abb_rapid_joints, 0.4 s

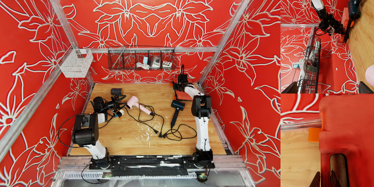R joints 2 142 119 -25 -3 10, 637 -282 60, 67 5 -74, -8 -99 -14, 13. L joints 6 96 38 58 72 89, 369 185 210, 42 -91 -1, -1 0 -100, 85. Camera -137 68 877, 65 0 -76, -1 -100 -1
T_ROB_R: MoveAbsJ [1.9,142.5,119.0,-24.9,-2.6,9.9], vmax, fine, tool0;
T_ROB_R: g_MoveTo 13.3;
T_ROB_L: MoveAbsJ [6.3,95.9,37.7,57.7,72.4,89.2], vmax, fine, tool0;
T_ROB_L: g_MoveTo 84.6;

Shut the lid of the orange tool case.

T_ROB_R: MoveAbsJ [3.3,143.8,118.5,-21.7,3.5,9.1], vmax, fine, tool0;
T_ROB_R: g_MoveTo 11.2;
